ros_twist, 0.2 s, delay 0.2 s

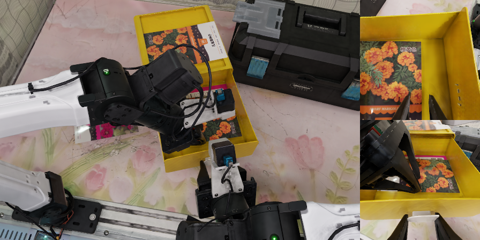R 101 -35 192, 84 32 -44, 36 -93 2, 38. L 160 1 194, 18 -56 -81, -95 -32 0, 27. Camera -107 0 744, 47 7 -88, 16 -99 1

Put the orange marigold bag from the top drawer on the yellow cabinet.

right_twist: {linear: {x: 0.001, y: -0.001, z: -0.002}, angular: {x: 0.00, y: 0.00, z: 0.00}}
right_gripper: {position: 0.027}
left_twist: {linear: {x: 0.001, y: 0.000, z: 0.008}, angular: {x: -0.01, y: -0.01, z: 0.00}}
left_gripper: {position: 0.027}
